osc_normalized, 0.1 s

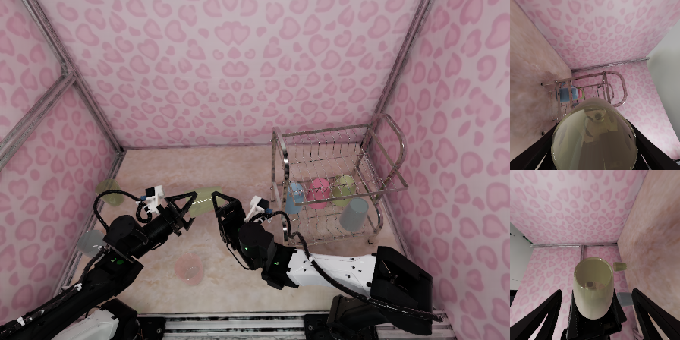R 255 31 265, 82 57 -4, -4 -1 -100, 93. L 267 98 269, 68 -73 5, -15 -7 99, 76. Camera -132 -77 875, 64 1 -76, -1 -100 -2

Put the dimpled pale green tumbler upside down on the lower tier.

[0.028, 0.020, -0.003, -0.003, 0.003, 0.002, -1.00, 0.000, 0.000, 0.000, 0.000, 0.000, 0.000, 0.24]
